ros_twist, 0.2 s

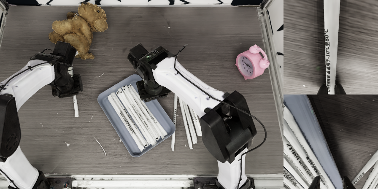R 306 -71 67, -6 -4 -100, 26 -96 2, 27. L 339 231 13, 0 0 -100, 21 -98 0, 7. Camera 52 -29 843, 32 0 -95, 0 -100 0

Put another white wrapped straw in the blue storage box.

right_twist: {linear: {x: -0.032, y: -0.119, z: -0.013}, angular: {x: 0.01, y: -0.01, z: -0.45}}
right_gripper: {position: 0.027}
left_twist: {linear: {x: 0.000, y: 0.009, z: 0.038}, angular: {x: 0.00, y: 0.00, z: 0.00}}
left_gripper: {position: 0.006}
